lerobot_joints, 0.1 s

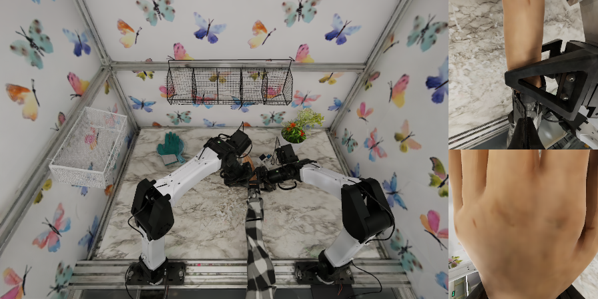R joints 21 99 62 -27 -52 33, 301 -51 132, -1 84 -54, 1 -54 -84, 61. L joints -43 107 101 -66 22 -49, 263 -23 197, -4 -47 -88, 4 -88 47, 2. Camera -122 70 881, 63 -1 -78, -1 -100 1
{"right_j1.pos": 20.9, "right_j2.pos": 99.1, "right_j3.pos": 62.5, "right_j4.pos": -26.7, "right_j5.pos": -51.7, "right_j6.pos": 32.6, "right_grip.pos": 66, "left_j1.pos": -42.5, "left_j2.pos": 106.9, "left_j3.pos": 101.4, "left_j4.pos": -65.9, "left_j5.pos": 22.1, "left_j6.pos": -48.6, "left_grip.pos": 2}

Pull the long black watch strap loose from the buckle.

{"right_j1.pos": 21.2, "right_j2.pos": 99.2, "right_j3.pos": 62.8, "right_j4.pos": -26.4, "right_j5.pos": -52.7, "right_j6.pos": 33.4, "right_grip.pos": 23, "left_j1.pos": -44.6, "left_j2.pos": 107.8, "left_j3.pos": 104.3, "left_j4.pos": -61.6, "left_j5.pos": 23.7, "left_j6.pos": -51.7, "left_grip.pos": 0}
